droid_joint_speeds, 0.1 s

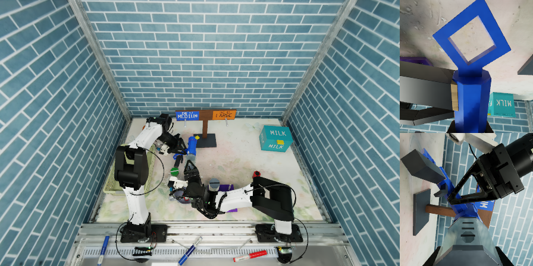R joints 75 113 57 46 63 -90, 259 101 180, 98 21 -7, 4 16 99, 50. L joints -10 113 95 -70 40 -99, 360 135 148, -8 -64 -77, 100 -5 -6, 23. Camera -128 61 883, 64 -1 -77, 0 -100 1

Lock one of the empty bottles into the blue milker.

[0.01, 0.13, -0.02, 0.32, 0.01, 0.11, 0.92, 0.10, 0.01, -0.27, 0.24, 0.29, 0.03, 1.00]
